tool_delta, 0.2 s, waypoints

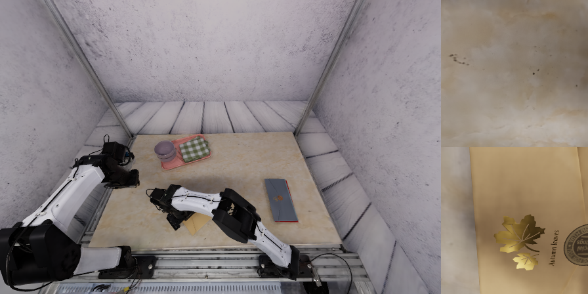R -168 774 243, 3 100 3, 72 -4 70, 72. L -391 641 348, -3 97 24, 100 1 10, 32. Camera 802, -1 75 66, 100 1 0

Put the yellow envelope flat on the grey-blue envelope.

R496500517501500502501 L501500500500500499499
